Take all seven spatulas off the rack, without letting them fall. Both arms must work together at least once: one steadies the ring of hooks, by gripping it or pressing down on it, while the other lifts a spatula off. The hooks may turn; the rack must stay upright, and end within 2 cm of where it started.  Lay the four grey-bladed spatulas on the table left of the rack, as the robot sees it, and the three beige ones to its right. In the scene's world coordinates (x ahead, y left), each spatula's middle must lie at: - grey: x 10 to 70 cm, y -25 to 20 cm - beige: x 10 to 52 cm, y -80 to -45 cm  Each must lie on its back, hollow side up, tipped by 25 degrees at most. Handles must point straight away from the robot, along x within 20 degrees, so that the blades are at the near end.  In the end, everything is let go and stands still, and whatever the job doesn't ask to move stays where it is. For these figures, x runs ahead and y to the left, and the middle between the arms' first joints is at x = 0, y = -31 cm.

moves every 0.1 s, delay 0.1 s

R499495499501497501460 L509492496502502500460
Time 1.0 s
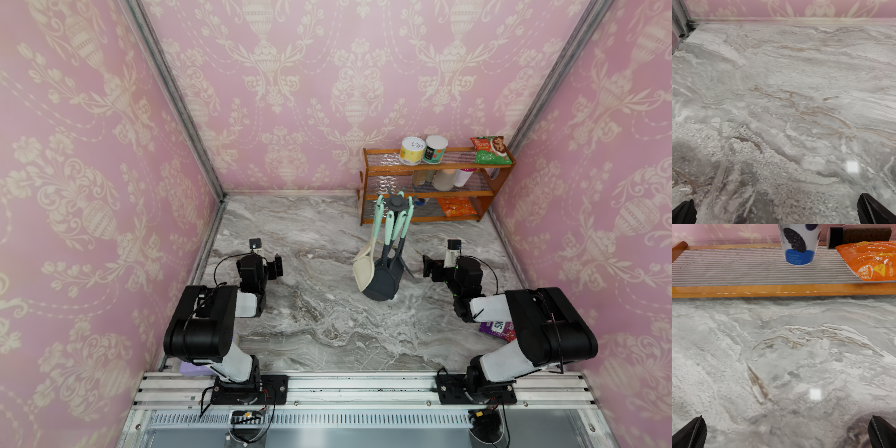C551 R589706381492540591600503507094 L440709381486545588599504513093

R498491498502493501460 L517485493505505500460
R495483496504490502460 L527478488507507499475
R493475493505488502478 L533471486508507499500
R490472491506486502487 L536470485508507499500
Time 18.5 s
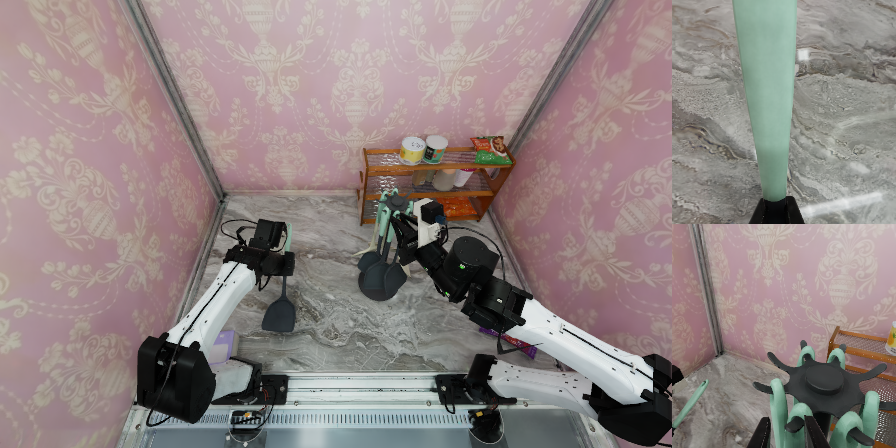C551 R537624353456503590590499544021 L464688361512588546599491490011

R511493506502527501500 L473521513486502503491
R511491505502527501500 L472522512486502503491
R512492505502526502500 L473521512486501503491
R512494504502525501500 L472524510486501502491
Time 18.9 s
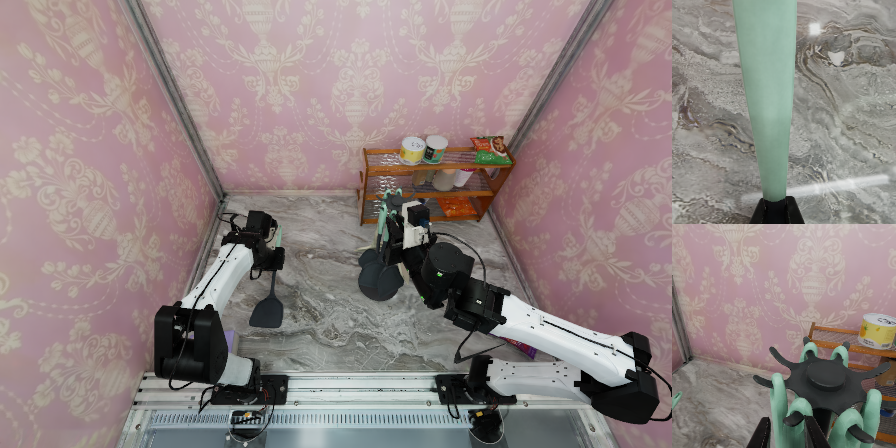C551 R535624354473503596596498527021 L454695366507594534600495493011

R512495503501523501500 L471525510485501502491
R510495502501521501500 L470525509486500502491
R510495501501518501500 L470528509485500502491
R509496501501516501500 L470530507484500503491
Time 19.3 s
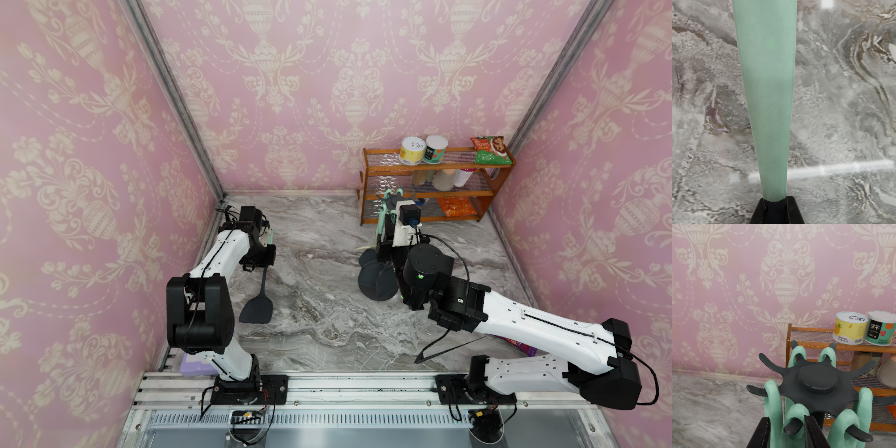C551 R534623355490502599599498510021 L445703370504598522600497496011

R508497500501513500500 L472528506485500503491
R507496496500510500500 L475528503485499502491
R507496491500508500500 L479525500486499502491
R507496489500506499500 L482522499487499501491
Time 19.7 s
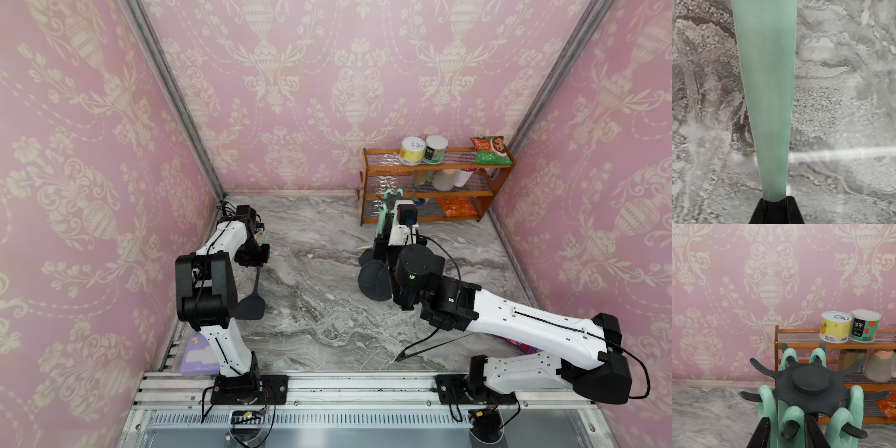C551 R535622354498501600600500502021 L437712373501600510600499498011

R507499491500505498500 L486518497489500501491
R508498490500505498500 L489514494490500500491
R508498489500505498500 L492511493491500500491
R508497487500505498500 L494511493492499499491
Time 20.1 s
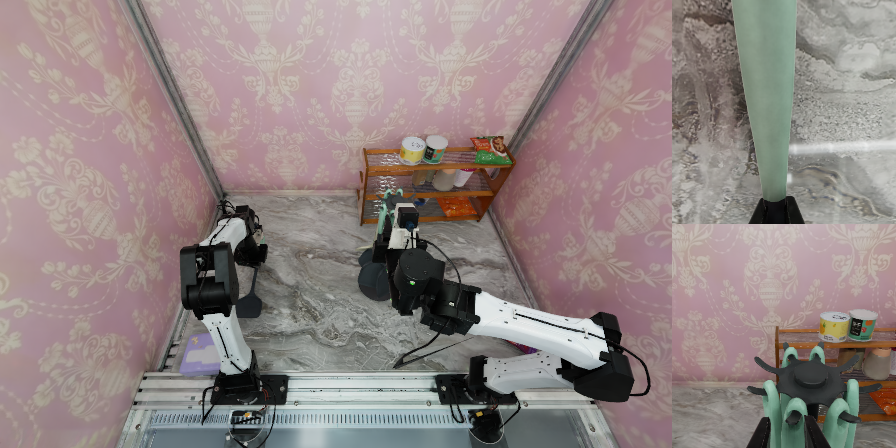C551 R534621352499500600600501501021 L434717375499600504600501499011

R510496488500505498500 L494511493492499499491
R511496489499505497500 L494511493492499499491
R511496489499505497500 L494510494492499499491
R511495489499505497500 L494510494492499499491
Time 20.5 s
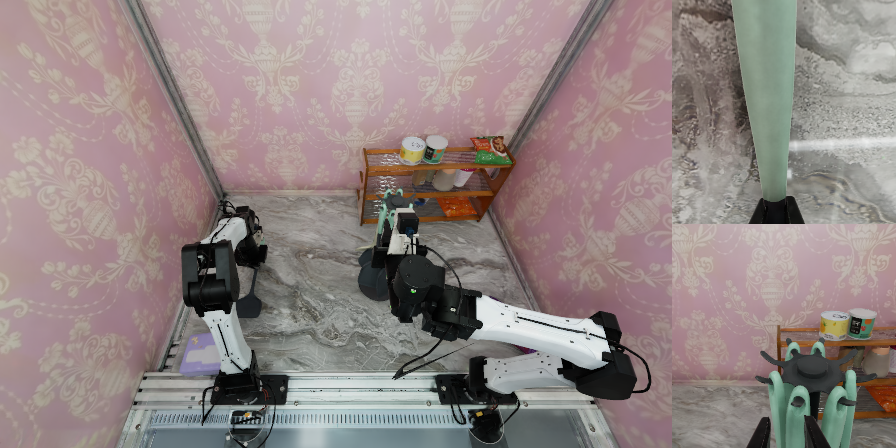C551 R534621348499500600600501501021 L433718375499600502600501499011

R511496491500505497500 L495509493492499499491
R511497494500505498500 L495508492493499499491
R511498496500505498500 L496506491493499499491
R510498497500505498500 L496506491494499499491
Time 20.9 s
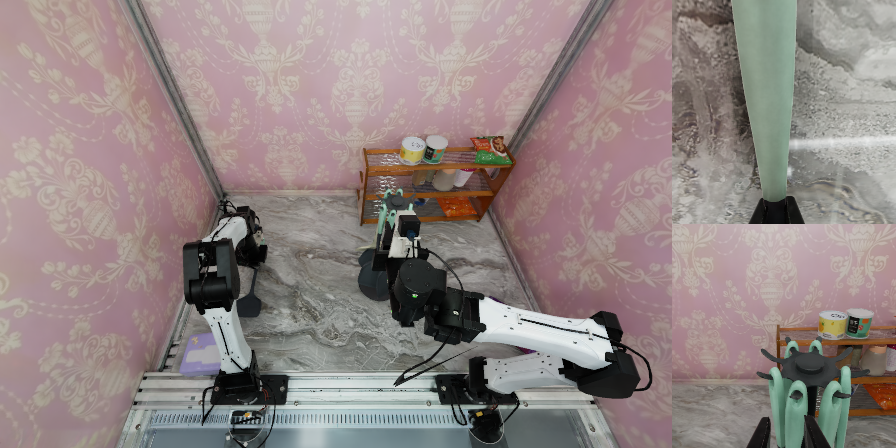C551 R534620346499500600600501501021 L433719375499600500600501500011

R510498497500504497500 L496506491494499499491
R509498498500504497500 L496506492494499499491
R508499498500503498500 L497505493494500499491
R505500499500502497500 L498503495496500499491
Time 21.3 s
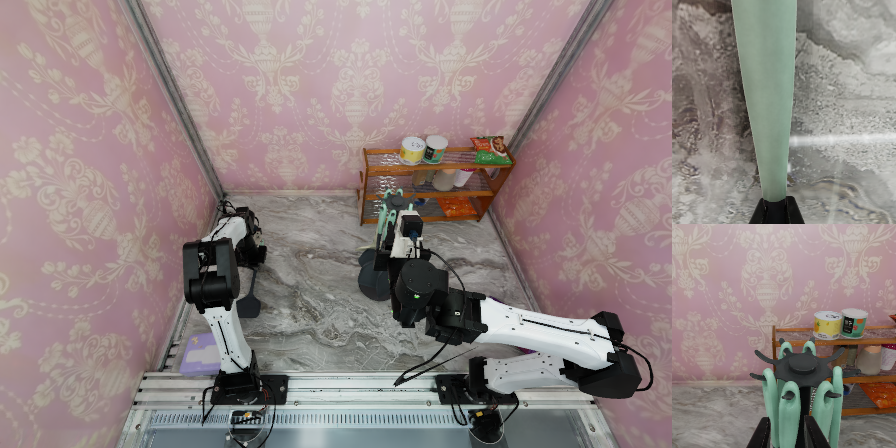C551 R535620346501500600600501499021 L432720374499600498600501500011

R502501499 L500501497
R500502500 L500499498
R499502500
R499502500
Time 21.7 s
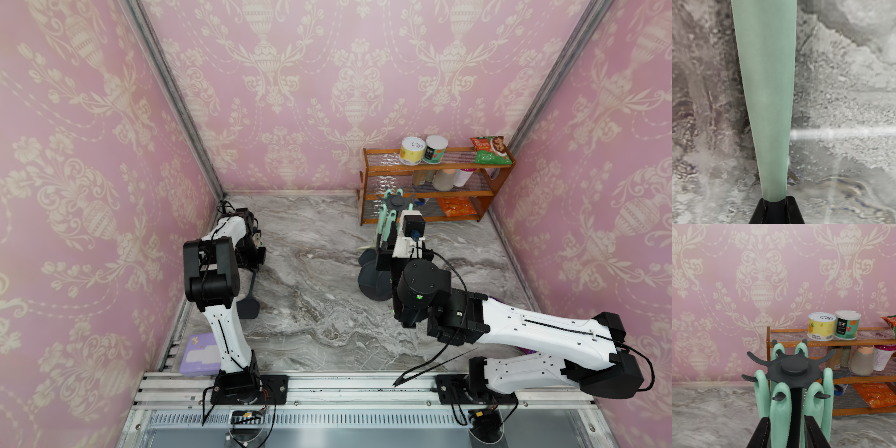C551 R537619346503500600600499497021 L432721373499600495600501500011

R499502500
R499502500
R499502500
R499502500
R499502500
R499502500
R500502496499497500529 L500494501500500500540
R500502492499493500529 L500489501500500500540
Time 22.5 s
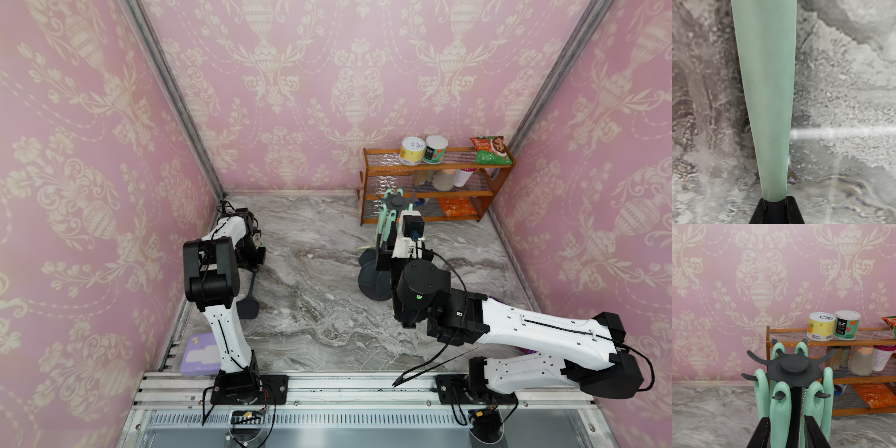C551 R536620346503500600600498497028 L432721373499600494600501500016

R503503490499489501515 L500477501500500500529
R505505491499486502500 L500468499
R508508494499483502500 L502466498503502498500
R508511496499481501500 L503467496507504496500
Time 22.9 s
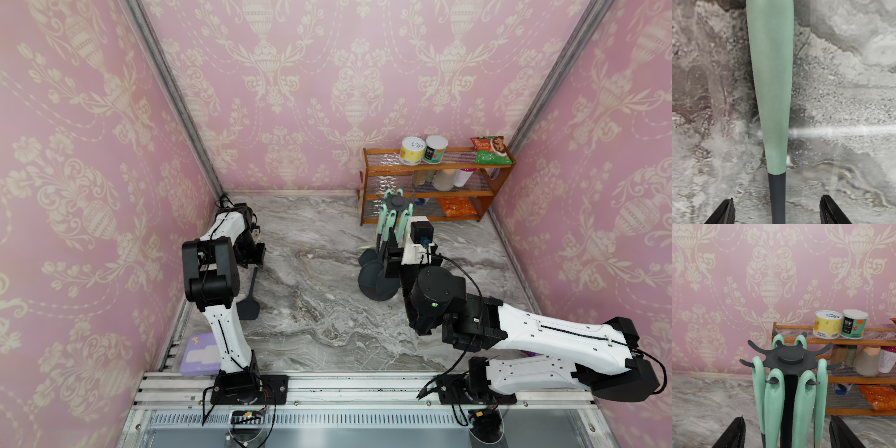C551 R539621343494501600600497506049 L432715375499600495600501500050

R509514501499480501500 L509465494511507493500
R510516505498479500500 L515463494515509490500
R507516506498480500500 L525464491517512487500
R503517505498479499500 L531464492519513486500
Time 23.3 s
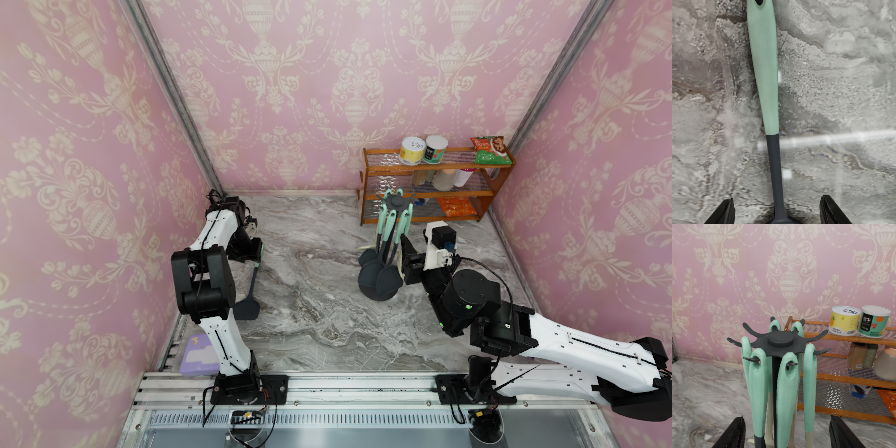C551 R546625343477502597597498523049 L433704373504600505600496494050

R496513502499483499500 L527475497515511488500
R494513502499484499500 L530476499516510488500
R495512502499484499500 L535478499517511488500
R498510503499487500500 L533481497515510489500
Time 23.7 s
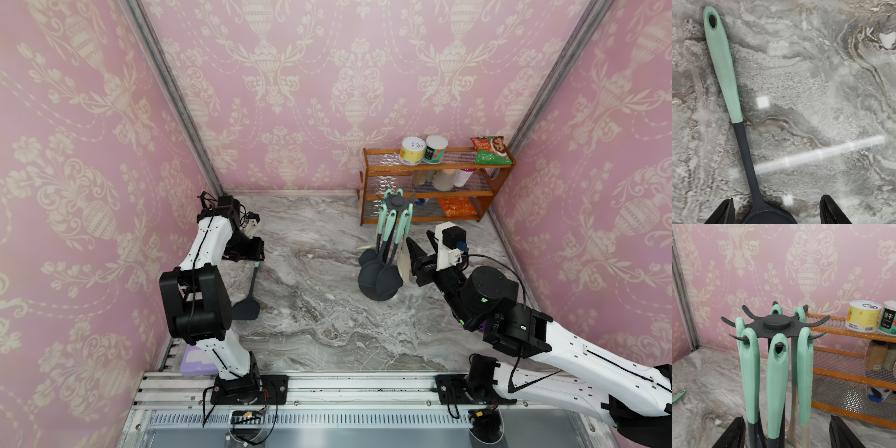C551 R549629344464503593593498536049 L439696370515597518598487484050

R500508502499487500500 L537475498518511489500
R498507501500486501500 L541473500519512488500
R499508502500488500500 L540478498517511489500
R499508501500487500500 L542476498518511488500
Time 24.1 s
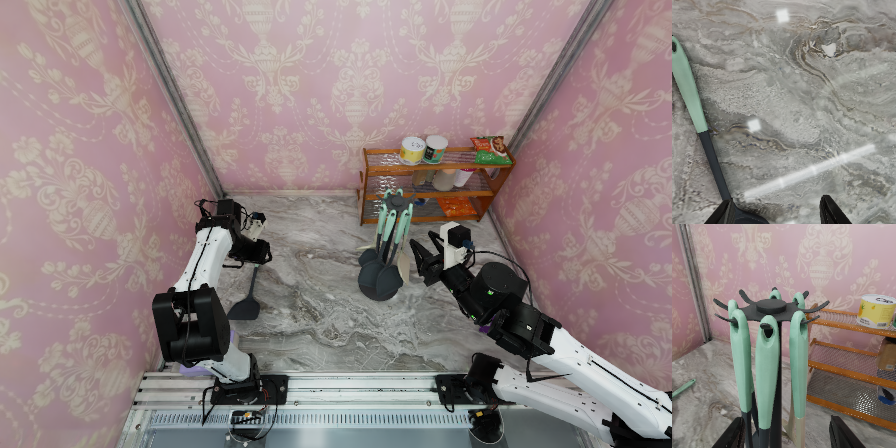C551 R552633346456505590590498544049 L448689367526592529595482474050

R498506500500486500500 L543475497519511488500
R499506500500488500500 L541477497518510488500
R498506499500487500500 L543474497519511488500
R497507499501487501500 L544473498519510487500
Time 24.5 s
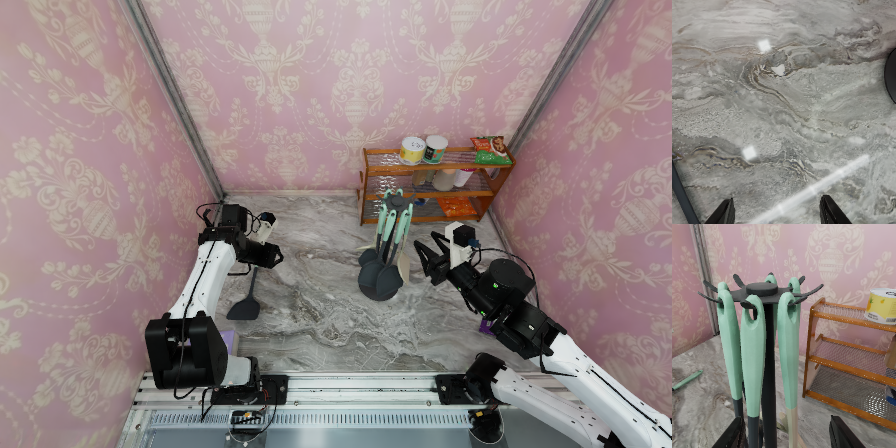C551 R554636348449506586586499551049 L458683364536585539590479462050

R499506500501488501500 L542475498517510487500
R499505499501487501500 L544473497518510486500
R499500499503487502500 L545472496519510486500
R500498499503487502500 L543474495518510487500
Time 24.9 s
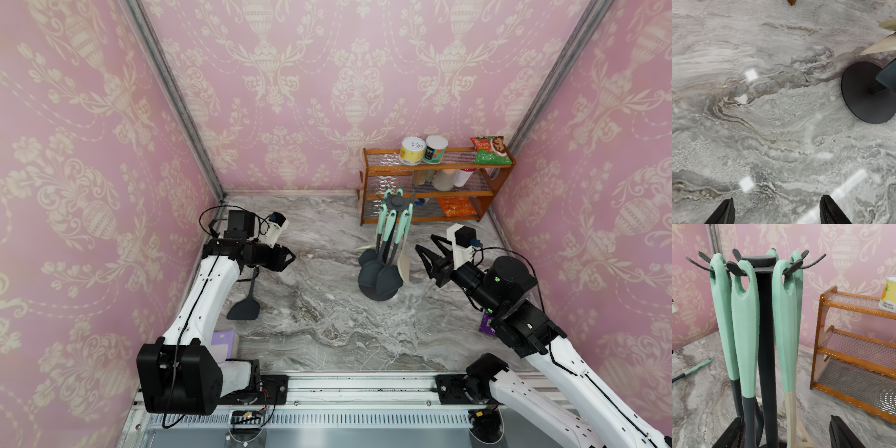C551 R557641349443509582582500557049 L469677361547575546584477451050

R499499498504486502500 L543471496519510486500
R500498498504486502500 L543469497519510486500
R499497498504487502500 L541471496518509487500
R500498498504486501500 L542469495519510486500
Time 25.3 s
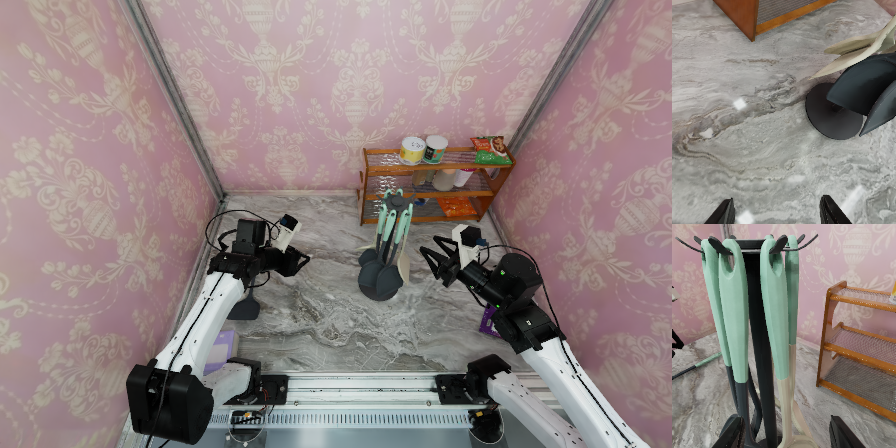C551 R559644350437509577577501564049 L481671358558563551577477440050

R501498499505485501500 L543467495520510485500
R501501500504486501500 L538469495519509486500
R501504500504484501500 L539466495520510486500
R502503499504483501500 L539464494521510485500
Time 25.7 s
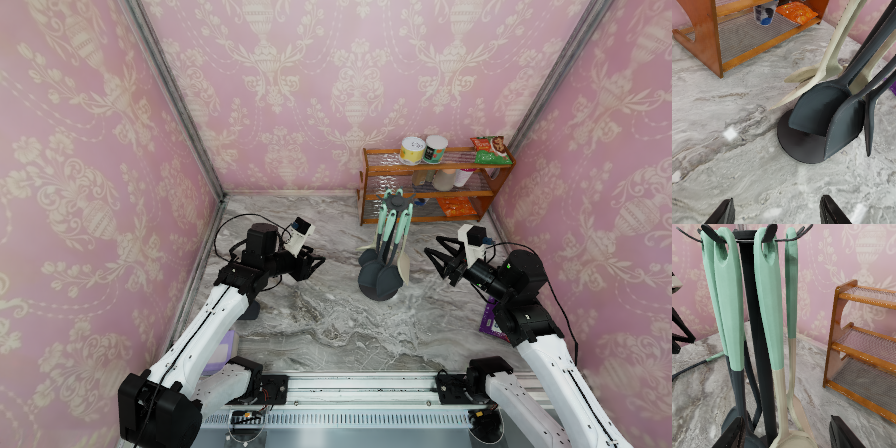C551 R562646350430509570571502571049 L492666355569551552569480430050

R503500499505485501500 L535466495520509486500
R501499498505485500500 L531467496519509487500
R499498497505485500500 L526468497519508487500
R501498498505486500500 L524469496518508488500
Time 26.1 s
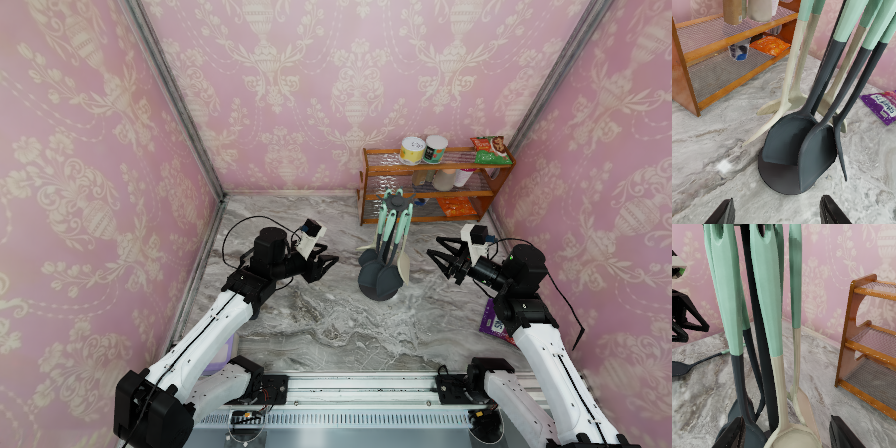C551 R564649352422509562562503578049 L501660354577537552560484422050

R501497498505488500500 L522474495516508489500
R501496498505489500500 L519475495515508489500
R500494498505490500500 L517478495514508490500
R501494500504492500500 L516482495512508490500
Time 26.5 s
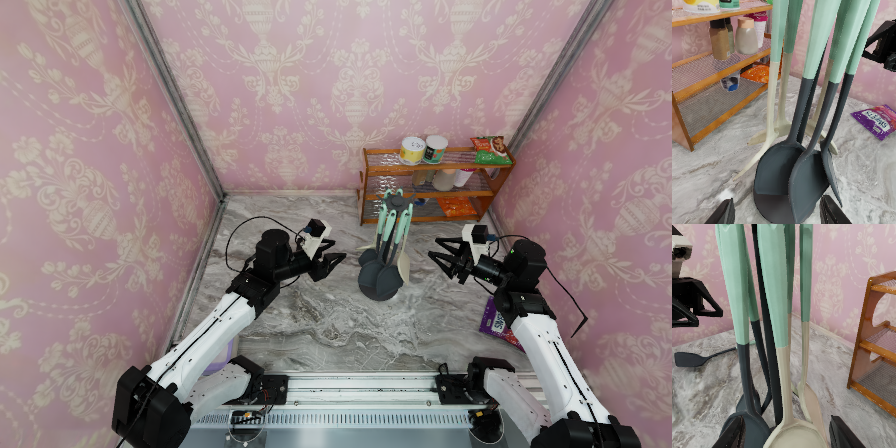C551 R564651352416508554554504584049 L506655353582526551555490417050

R501493500504492500500 L516484495512508491500
R501491501505493500500 L515485494511508492500
R501489501506493500500 L514485494512508491500
R501489501506492500500 L513484494512509491500
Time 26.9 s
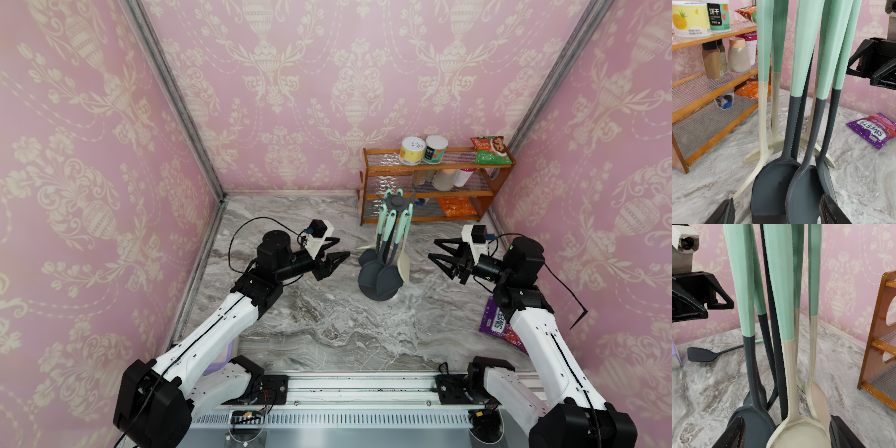C551 R564652352413508548549505587049 L509653353585518549551493414050

R501488501506494500500 L510487494510507492500
R501488502505496500500 L508488494508506494500
R501488501505497500500 L506489494507504495500
R502489502505498500500 L505491494505504496500
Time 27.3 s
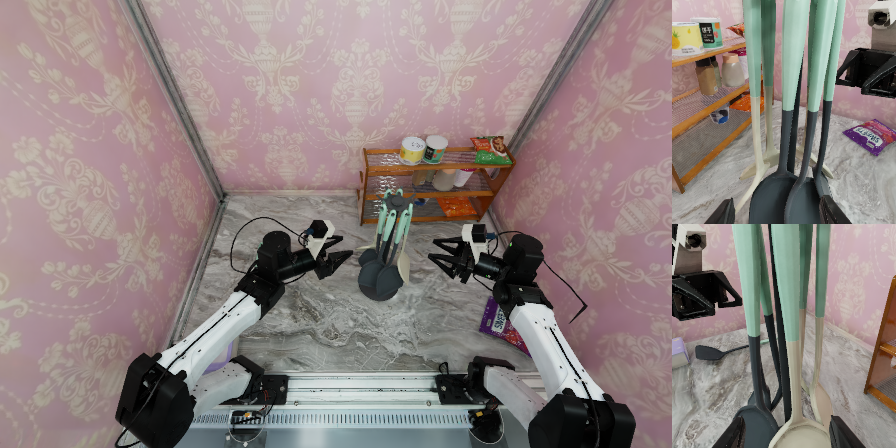C551 R564652352411507544545505589049 L510652353587512547548496412050

R502489502505498500500 L505493494505504496500
R502491502504499500500 L505494494504503496500
R501495501 L504494495504503497500
R501498501 L503494497503502497500
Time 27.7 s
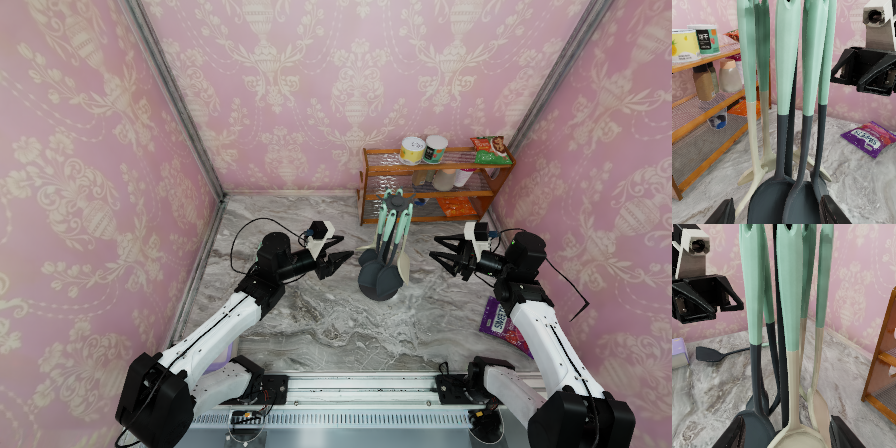C551 R564650352410506543543501590049 L511651353589510545546497411050

L502494498502501498500
L501497499
hold
hold
